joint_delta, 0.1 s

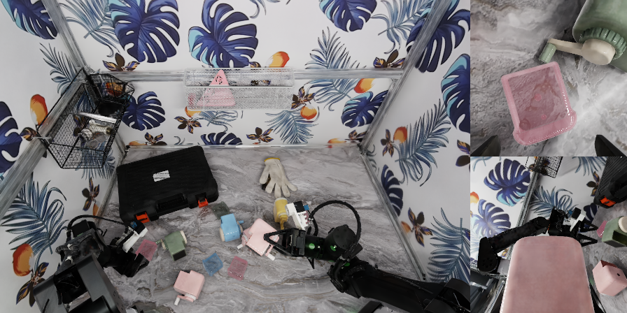R joints 33 68 16 60 -47 75, 194 -36 226, 18 98 8, 35 1 -94, 54. L joints 35 82 41 -45 28 69, 223 372 40, 30 -34 -89, -57 -82 12, 78. Camera -96 56 872, 67 -1 -74, -2 -100 0

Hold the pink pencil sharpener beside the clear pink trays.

R500500500500500500459 L568425498449560533499
